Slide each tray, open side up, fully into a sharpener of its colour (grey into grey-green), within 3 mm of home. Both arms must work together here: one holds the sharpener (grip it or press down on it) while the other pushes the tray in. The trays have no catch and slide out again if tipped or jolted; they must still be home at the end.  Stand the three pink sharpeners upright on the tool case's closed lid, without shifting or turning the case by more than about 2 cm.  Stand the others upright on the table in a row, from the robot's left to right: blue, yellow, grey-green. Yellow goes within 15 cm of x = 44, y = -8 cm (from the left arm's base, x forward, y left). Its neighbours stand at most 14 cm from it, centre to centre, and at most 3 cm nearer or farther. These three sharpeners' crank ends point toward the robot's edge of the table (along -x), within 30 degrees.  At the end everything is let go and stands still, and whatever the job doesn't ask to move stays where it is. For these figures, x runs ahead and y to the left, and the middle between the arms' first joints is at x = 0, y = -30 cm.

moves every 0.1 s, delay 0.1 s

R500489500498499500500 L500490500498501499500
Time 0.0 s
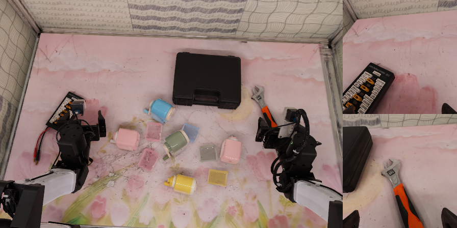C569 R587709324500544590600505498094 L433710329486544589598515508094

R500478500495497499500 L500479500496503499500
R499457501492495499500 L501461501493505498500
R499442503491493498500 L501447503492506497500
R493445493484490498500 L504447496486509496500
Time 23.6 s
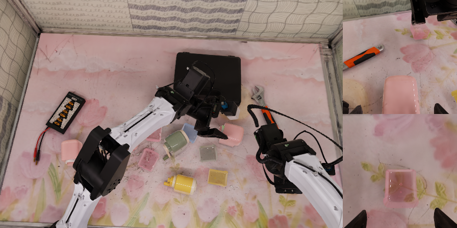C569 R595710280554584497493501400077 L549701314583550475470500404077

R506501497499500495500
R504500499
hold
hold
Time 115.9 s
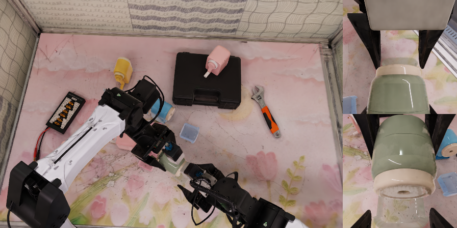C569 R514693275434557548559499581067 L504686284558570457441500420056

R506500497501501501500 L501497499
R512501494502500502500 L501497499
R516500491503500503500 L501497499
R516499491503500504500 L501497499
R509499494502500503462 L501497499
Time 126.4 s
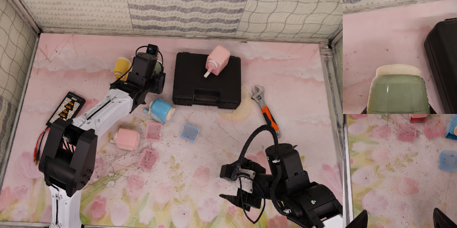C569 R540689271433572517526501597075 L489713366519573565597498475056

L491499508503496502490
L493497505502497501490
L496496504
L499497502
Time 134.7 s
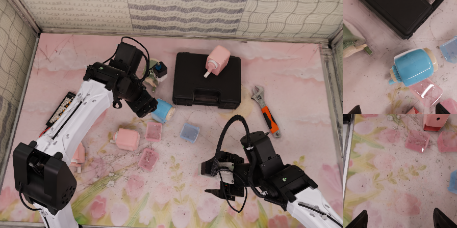C569 R529695275431572506508500600075 L485695333530594517558496419080

L507470471505528502500
L509473470505529502500
L508478469505528502500
L507483469505528503500
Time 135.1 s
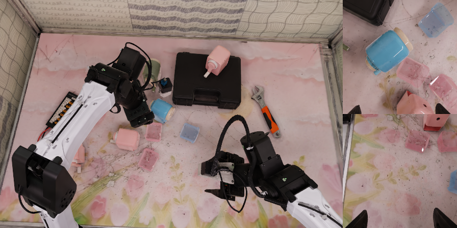C569 R529695275431572506508500600075 L485695323527596505536495407080

L505490468505527504500
L504495469506527505500
L503500471507527505500
L502502473508527505500
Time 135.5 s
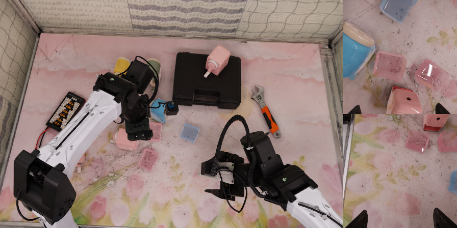C569 R529695275431572506508500600075 L485699309519598494507492401080

L503506476509527505500
L504507480511526504500
L505500492511519501500
L506498497512516499500
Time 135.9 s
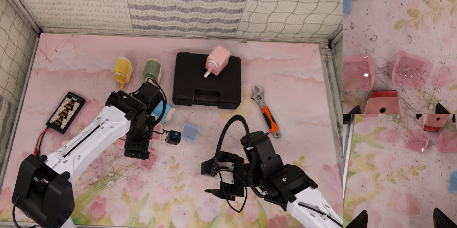C569 R529695275431572506508500600075 L484708297507599488482489402080

L507496501512514498500
L506497497512514499500
L508494500511511498500
L508492503511509497500
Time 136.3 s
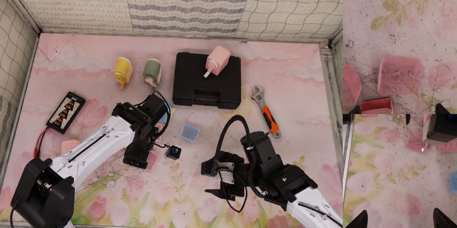C569 R529695275431572506508500600075 L484712293502599490470491405080

L508490506510508496500
L508490505510507496500
L508490504509507496500
L508489504509506496500
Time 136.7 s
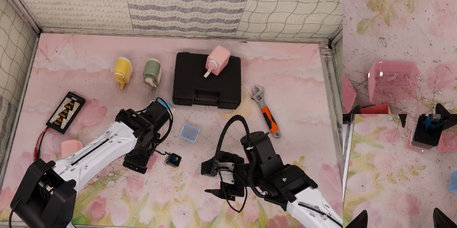C569 R529695275431572506508500600075 L483714292500600491465492407080

L508489505509506496500
L508489505509506496500
L508488506509505496500
L508486508508503495500
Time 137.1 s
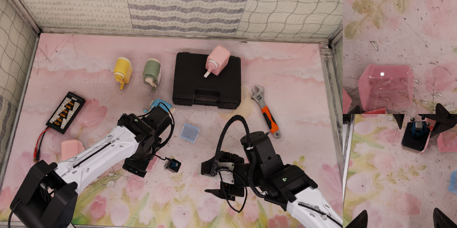C569 R529695275431572506508500600075 L483716290498600492459492409080

L509484509508502495500
L508484510508502495500
L508484510508501495500
L508484509507501494500
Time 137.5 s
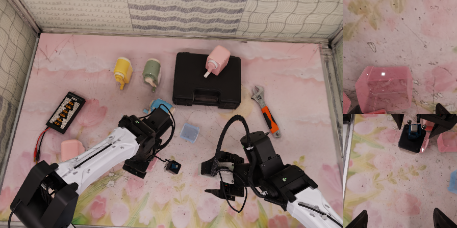C569 R529695275431572506508500600075 L483716290498600494459493409080

L508486508506501495500
L506491506504501497500
L504496503
L503498503
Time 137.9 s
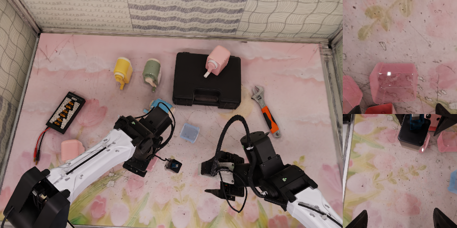C569 R529695275431572506508500600075 L485713291502600498457499410080

L502498503
L501499503
L500500501
hold
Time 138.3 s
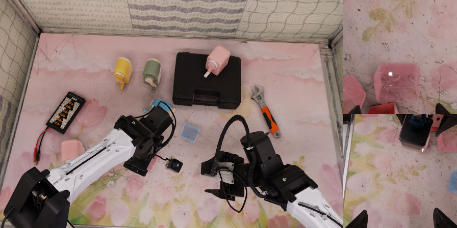C569 R529695275431572506508500600075 L486712292503600499457500410080

hold
R494500502500497500500 L500514501
R487500504500494500500 L500527502
R481500506500490500500 L499536501
R477497510501489500500 L496543497
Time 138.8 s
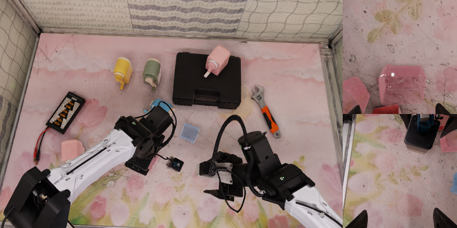C569 R527696275432573502505502600075 L486715293504600501457503410080

R479494509502490502500 L497536497
R483494506501491502500 L498528499
R490495502501493502500 L498519500
R493495501500495502500 L497515498
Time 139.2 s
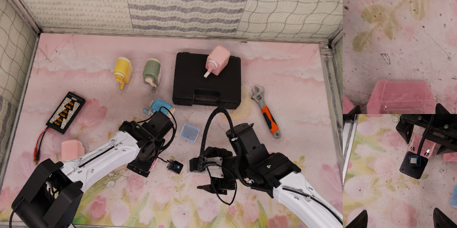C569 R523696278432573498498500600075 L487722293504600501457503410080

R495496499500496502500 L495513495
R496496499499497502500 L494512494497500502500
R496496499499497502500 L493512493497500502500
R496496499499497502500 L493512493496500503500
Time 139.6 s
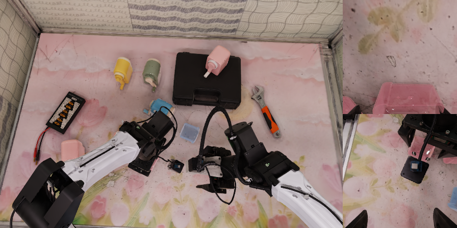C569 R522696278432573498497500600075 L487723294505600502457504410080

R496497500 L494510494497500502500
R498498499 L496506497
L498502498499500501460
L500500500500500500460
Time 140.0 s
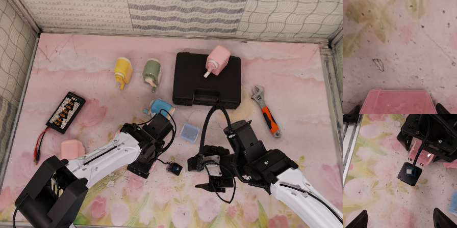C569 R521695278431572496494500600075 L486726292503600499456500410062

L500499501500500500460
L500499501500500500460
L500499501500500500460
L500499500500500500460
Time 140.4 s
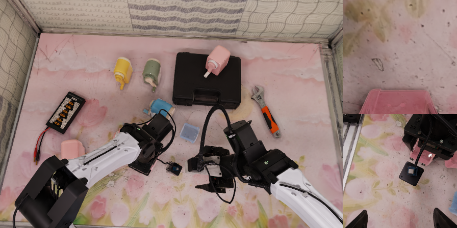C569 R521695277431572495494501600075 L486726292503600499456500410060

L500492500
L500484500
L502475499500502500490
L504467500501505499490
L506470496501512499490
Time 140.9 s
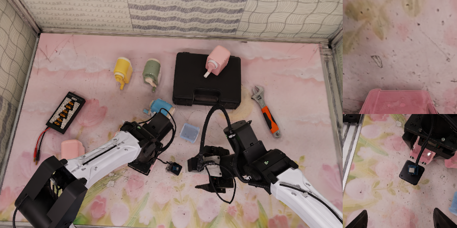C569 R521695277431572495494501600075 L486724292501600498456499410060

L508476491501518499490
L509484488501523499490
L511489486501526499490
L512490488502527498490
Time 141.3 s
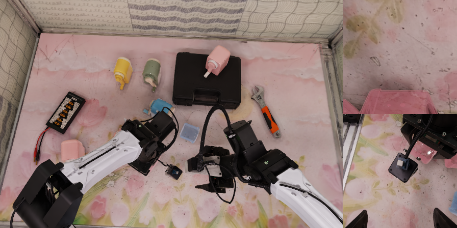C569 R521695277431572495494501600075 L487720290501600497440498420060

L512491489502527498490
L512493489502526498490
L511494489501525498490
L510495490501522498490
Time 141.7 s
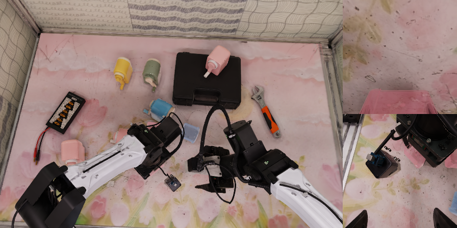C569 R521695277431572495494501600075 L490720287500600497422498437060

L509497491501520498490
L507501492501515499490
L506504494501511499490
L504506495501507499490
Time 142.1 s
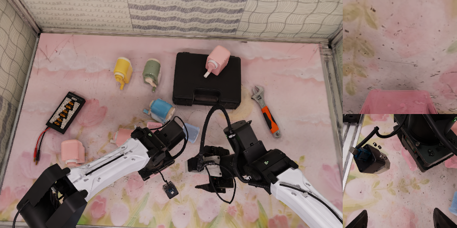C569 R521695277431572495494501600075 L492720285501600497414499449060

L503506496501505499490
L502507496500503500490
L502509496
L502509496
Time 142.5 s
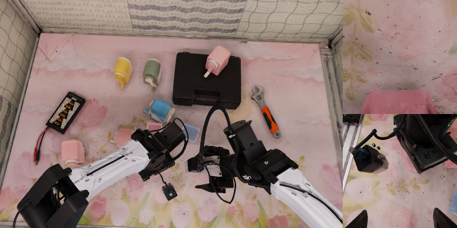C569 R521695277431572495494501600075 L492721285501600498412500452060

L502508496
L502505496
L502503496
L502502495
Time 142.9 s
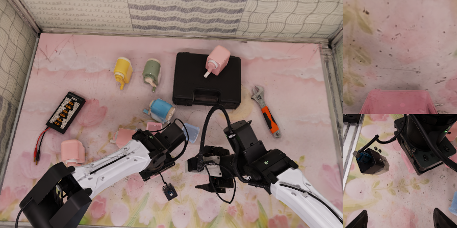C569 R521695277431572495494501600075 L492723285501600498412500452060

L501502495
L501502495
L500502496
L500501498
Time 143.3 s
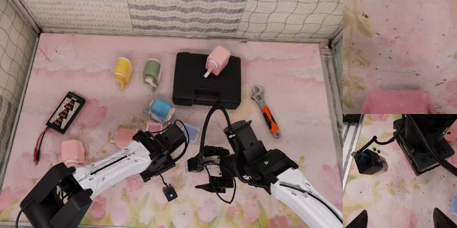C569 R521695277431572495494501600075 L493723284501600498412500453060

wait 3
L500503500
L500506500
L500508500
L500509500
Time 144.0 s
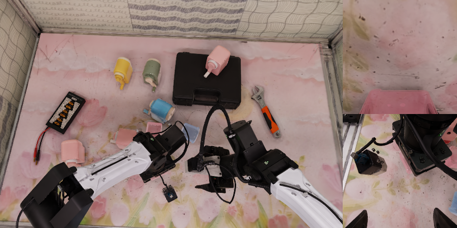C569 R521695277431572495494501600075 L492725284501600497412499453060

L501506500
L501503501
L501502501
L501502500
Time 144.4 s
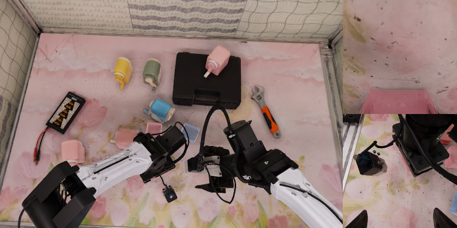C569 R521695277431572495494501600075 L492726284501600497412500453060

L500502500
L500502500
L500500500500500500522
L500499500500500500522
L500495500500500500520
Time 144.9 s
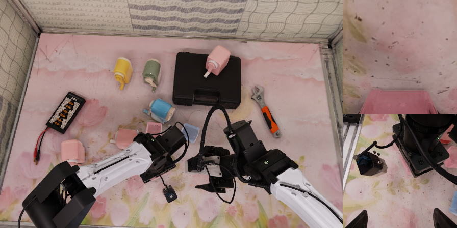C569 R521695277431572496494501600075 L493726284501600498412500453080

L500491500
L500477500
L500464500
L499450503499498498500
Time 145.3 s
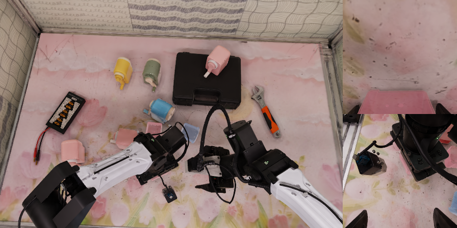C569 R521695277431572496494501600075 L492724284500600496411498454081

L497441504499496496500
L493439503497495496500
L487441503493491495500
L482444503489488493500
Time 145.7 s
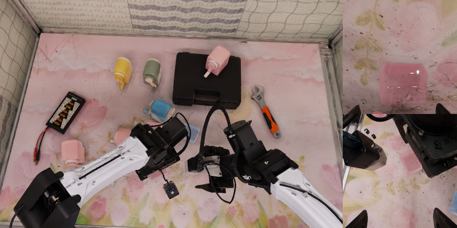C569 R521695277431572496494501600075 L493711286503600497412501452081

L481451501488488493500
L480450499487486491496
L480448498486486489500
L485457495489489490500
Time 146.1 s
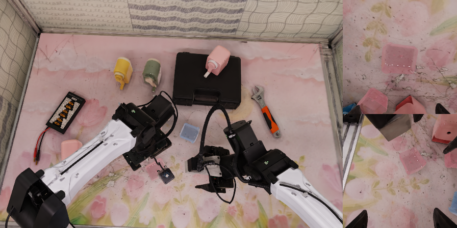C569 R521695277431572496494501600075 L487699291510599487421499439078

R492506503500496500500 L483461494489488488500
R484511505500492500500 L482465491488487487500
R473520508500487500500 L479467492488485485500
R466525507500483500500 L478469494490483483500
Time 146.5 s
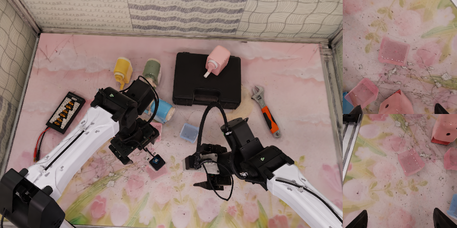C569 R519696279432573494491501600075 L482693292518596479429498430078

R471520503500484501500 L485473492492488485500
R469518503500483502500 L488478490492489485500
R468518503500481503500 L488483490492488485500
R470518501499482503500 L488485491493489486500
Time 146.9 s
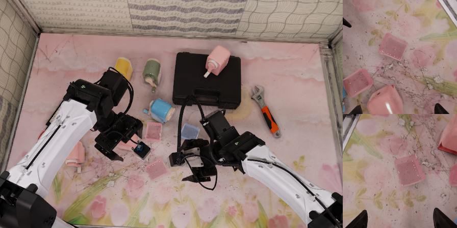C569 R510703284434574485477499597075 L475690293532591475440499420078

R474522497497483501500 L486484497493487484500
R478521494496484500500 L488482502494485482500
R481516493496486501500 L488483508493483480500
R486515491495488500500 L490484513493482479500
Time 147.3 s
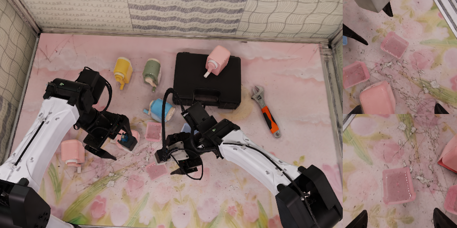C569 R500709288436574477463496593075 L469689295546585475453499412078

R495510487494492500500 L494486519493483478500
R499507487494494500500 L496490523493483477500
R501506487494496499500 L497498525495483478500
R501506487494497499500 L499501526498484480500
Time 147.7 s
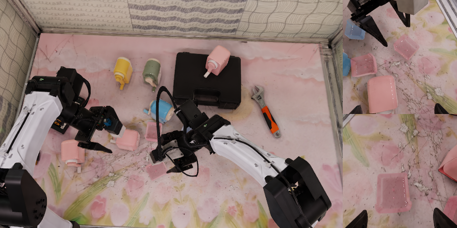C569 R498711289437573474457496590075 L464690301563574478469498405078

R501506488494497499500 L501501521500488483500
R501506488494497499500 L503505514500492487500
R501505489495498499500 L503506509500494491500
R501503493496499499500 L503506505501496493500
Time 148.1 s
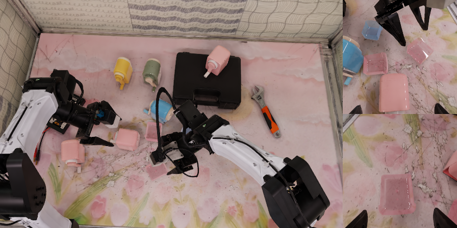C569 R498711287438573470455498589075 L464694307573566483478499402078

R500501496 L502504505501496495500
R501501499 L501503505500496495500
L501500504500497495500
L501500503499497495500
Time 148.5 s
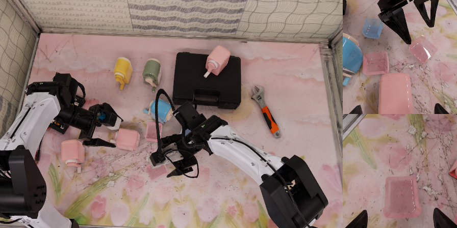C569 R497712286438572468454500589075 L464698307574565484479501402078

L500500503499497495500
L500501502499497496500
L500500502499497496500
L500497502499497496500
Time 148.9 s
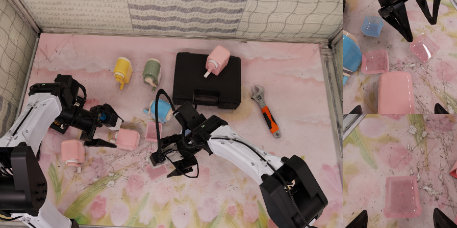C569 R498712286438572468454501589075 L464700307574565484479500402078

L500494502500497496500
L500494502499497496500
L500493501499497496500
L500492501499497496500
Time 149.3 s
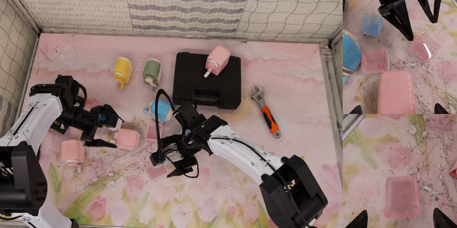C569 R498712286438572468454501589075 L464701307575565485479501402078

L501493501499497496500
L501494500499498497500
L501496499
L501497499
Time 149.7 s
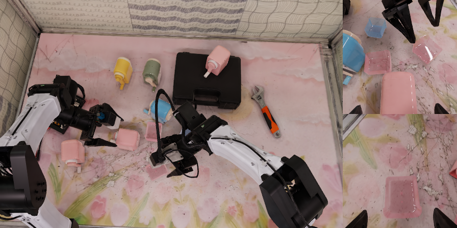C569 R497712286438572468454501589075 L464700308577563486481501402078

L500498498
L500498498
hold
hold
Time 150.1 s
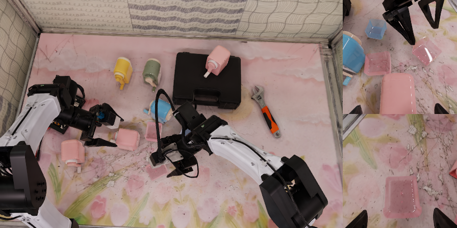C569 R497712286438572468454501589075 L464699308577562486482500402077

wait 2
R498511500
R496522501500499500500
R496530501 L504508501
R498532500 L509516501
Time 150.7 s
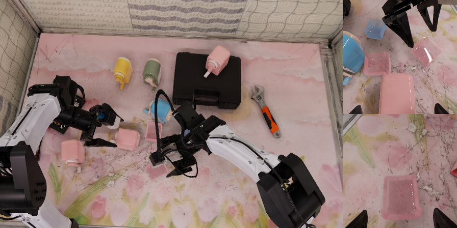C569 R497716287439572467454502589075 L464700307577562486482500402077

R499525498 L510525501
R500519497 L509529504
R500512498 L507530506503500500500
R500508497 L505530508503500500500
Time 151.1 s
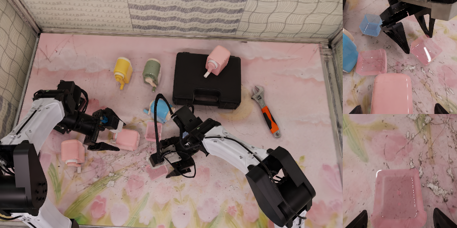C569 R497722287439572468454501589075 L466706306577562486483499401077

R501506496 L504528507
R502505496 L504524507
R502505495 L504517506
R502506495 L504513505
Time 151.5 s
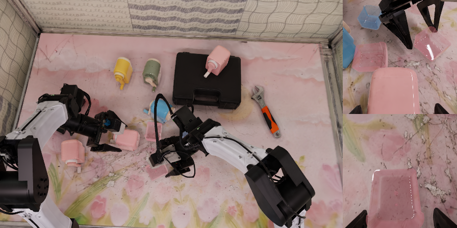C569 R496723287438572468454500589075 L466711307577562487484500401077

R502505495 L504510503
R501503497 L504509502
R500501498500499500460 L504509501
R499500499500499500460 L504509501
